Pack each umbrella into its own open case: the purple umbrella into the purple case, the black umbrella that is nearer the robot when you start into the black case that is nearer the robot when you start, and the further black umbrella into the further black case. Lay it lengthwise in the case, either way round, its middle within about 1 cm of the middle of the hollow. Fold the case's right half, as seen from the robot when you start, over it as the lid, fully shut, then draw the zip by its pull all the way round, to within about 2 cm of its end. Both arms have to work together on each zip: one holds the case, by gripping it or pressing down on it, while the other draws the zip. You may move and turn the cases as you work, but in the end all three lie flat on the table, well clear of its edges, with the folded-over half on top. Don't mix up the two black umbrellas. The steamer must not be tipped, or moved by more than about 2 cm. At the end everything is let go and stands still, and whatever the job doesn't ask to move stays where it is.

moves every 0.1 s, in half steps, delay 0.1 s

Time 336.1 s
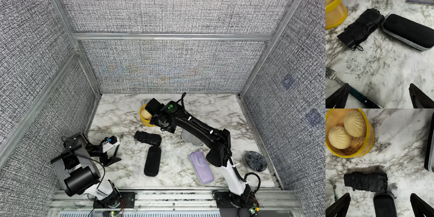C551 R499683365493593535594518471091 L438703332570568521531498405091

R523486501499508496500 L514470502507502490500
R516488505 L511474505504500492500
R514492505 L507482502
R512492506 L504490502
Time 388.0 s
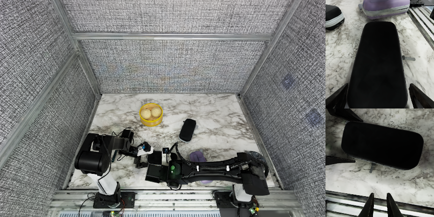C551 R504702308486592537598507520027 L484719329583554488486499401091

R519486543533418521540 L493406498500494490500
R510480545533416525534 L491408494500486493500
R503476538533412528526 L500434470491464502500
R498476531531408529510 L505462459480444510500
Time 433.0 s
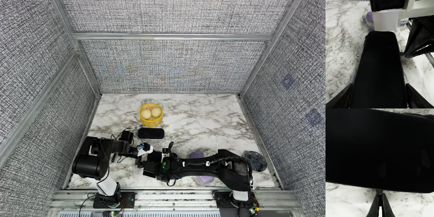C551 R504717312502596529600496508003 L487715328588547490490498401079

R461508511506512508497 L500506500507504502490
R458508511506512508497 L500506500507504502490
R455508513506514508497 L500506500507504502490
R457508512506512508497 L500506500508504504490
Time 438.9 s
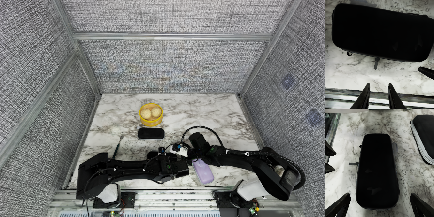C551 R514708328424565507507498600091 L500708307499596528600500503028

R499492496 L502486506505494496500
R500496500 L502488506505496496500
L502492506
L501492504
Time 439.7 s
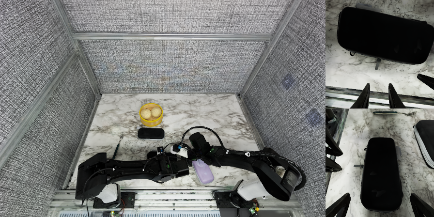C551 R513706327422563505505498600091 L500706307499595530600499507028

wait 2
R494514502500498500500 L494502495500504500500
R490524503500496500500 L487504489501508502500
R484536505 L486524498501508502500
R481540501 L485546506500506503500
R480532500 L488558514499504506500
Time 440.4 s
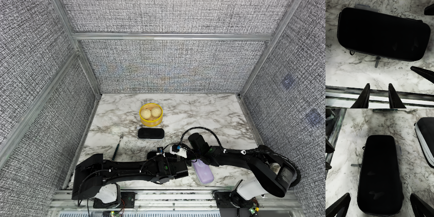C551 R512710328423563504504498600091 L500706306501595531600497504028

R484520499 L497546512
R491512502 L499544513
R496508501 L498544511
R497510500 L491546512
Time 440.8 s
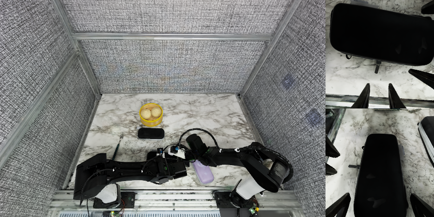C551 R510712328422562504503497600091 L500711308502595531600497503028

R499512498 L490544510
R499512498 L492540509
R502508499 L492540509
R500504500 L492540509
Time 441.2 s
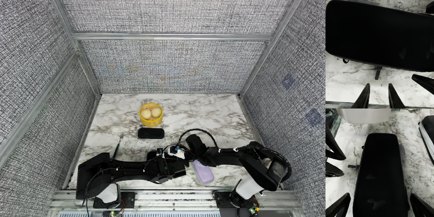C551 R510713328422563504502497600091 L499714309501595531600498503028

L490538507
L491532504
L490526503
L488524501496500505500
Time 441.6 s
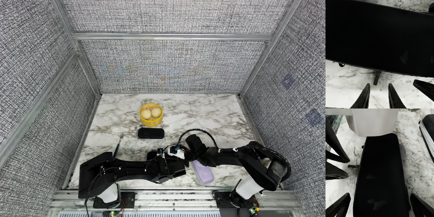C551 R510713328422563504503498600091 L500716310502595531600497503028

L486524501496500505500
L487520499496500505500
L493512498
L500506497
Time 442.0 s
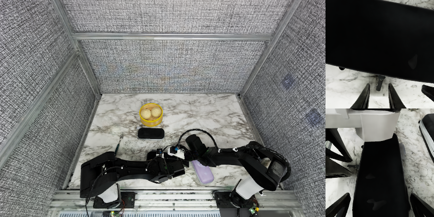C551 R510713328422563504503498600091 L498718310500595531600499503028

hold
hold
hold
hold
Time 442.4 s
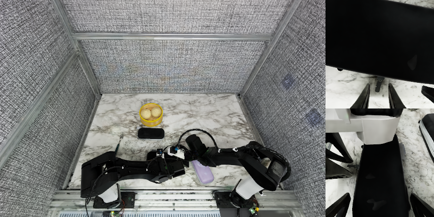C551 R510713328422563504503498600091 L498719310500595531600499503027

L500502500
L504500505
L504500505
L504498505
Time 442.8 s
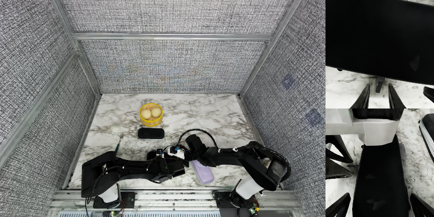C551 R510713328422563504503498600091 L498719310500595530600500503027

R500500500500500500469 L507496502502500499472
R500500500500500500469 L507496502502500499472
R500500500500500500482 L507494502502500499489
R500500500500500500483 L504494502
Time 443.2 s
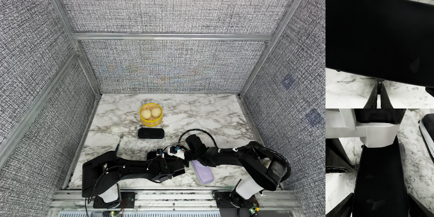C551 R510713328422563504503498600078 L499720310500596529600499503004

R500500500500500500483 L502494503
L501494502
R503504498 L490496503503510500497
R505506496 L478496504502520499497
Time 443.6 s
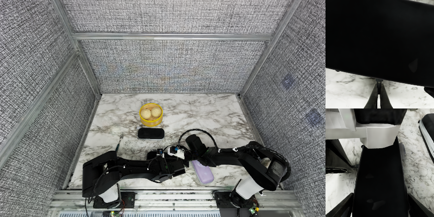C551 R510713328422563504503498600078 L499720310500596529600499502003

R505506496 L462496506502534499497
R505506496 L449496505502544499497
R505506496 L443496507501550502497
R505506496 L443498507501554502497
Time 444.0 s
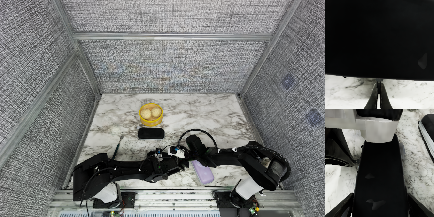C551 R510713328422562504504498600078 L494720311505596529599498487003

R506506498 L449498508503556500497
R505506496 L452498505503558500497
R505506496 L460498507503560500497
R505506496 L468498506503560500497
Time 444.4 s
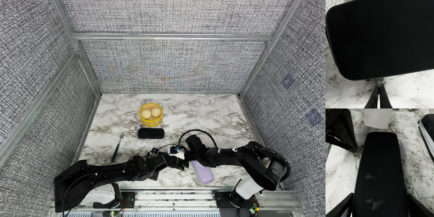C551 R510713328422562504504498600078 L484719311511596526593499463003

R505506496 L475500506502562499497
R504504495 L479500508502564496497
R502504496 L483500510502566496497
R502504496 L485500511502566496497
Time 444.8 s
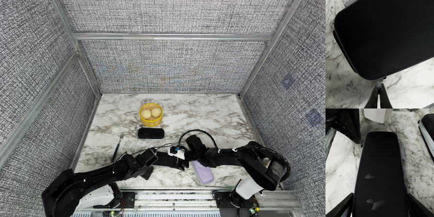C551 R510713328422562504504498600078 L477719313516596522581499441003

R503504498 L490500510501568494497
R503504498 L493502510501570494497
R503504498 L495502511500570493497
R502504499 L498502514500570493497
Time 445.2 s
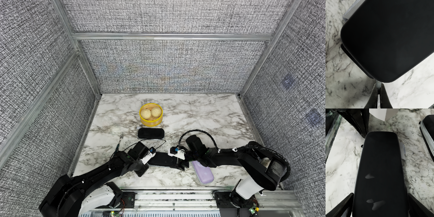C551 R510713327422562504502497600078 L471719317522596516560500420003

L501500514498568494497
L501500514498566494497
L503500515498566494497
L506500515500566493497
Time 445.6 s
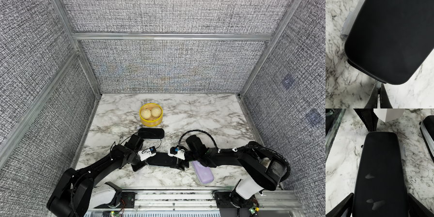C551 R510713327422562504502496600078 L469719322526596509537499407003

L509500516498564494497
L509500516498564494497
L510500517498562494497
L512500516498562494497
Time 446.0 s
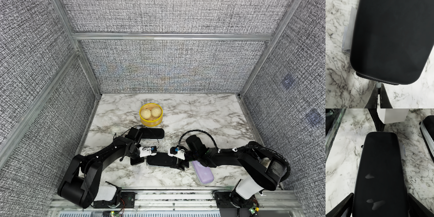C551 R510713327422562504502497600078 L469719328527596501509499400003

L512500516496562495497
L512500516498562497497
L513502518499560498497
L515502517499560498497
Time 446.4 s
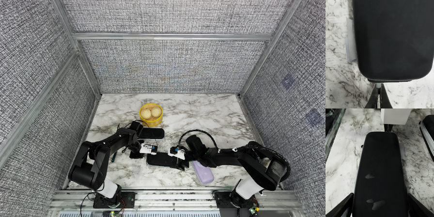C551 R510713327422562504503497600078 L469719335524597492478497403003

L515502517500560500497
L516502518498560501497
L519502519501558502497
L520502517502556503497
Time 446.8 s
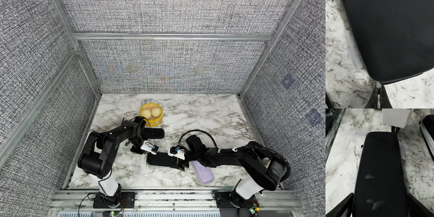C551 R510713327422562504503497600078 L471719340521597485452497412003

L513502508502542503497
L515502507502538503497
L515502507502536503497
L518502507502534503497
